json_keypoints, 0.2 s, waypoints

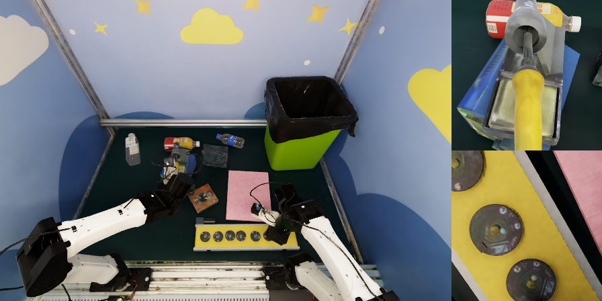R 139 -233 102, 12 23 -97, 87 -50 -1, 54. L 320 132 177, 86 12 -49, 13 -99 -1, 14. Camera -121 -53 879, 64 -2 -77, -1 -100 1
{"right": {"points": [124.8, -260.7, 217.5, 107.5, -215.0, 101.8, 171.2, -251.8, 101.2]}, "left": {"points": [217.1, 117.5, 236.6, 322.6, 115.2, 177.0, 318.1, 148.8, 177.4]}}

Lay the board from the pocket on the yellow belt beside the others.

{"right": {"points": [124.7, -260.8, 217.3, 107.0, -214.9, 101.7, 171.5, -252.2, 101.0]}, "left": {"points": [222.0, 118.3, 236.2, 326.8, 122.9, 177.0, 324.0, 143.0, 177.1]}}
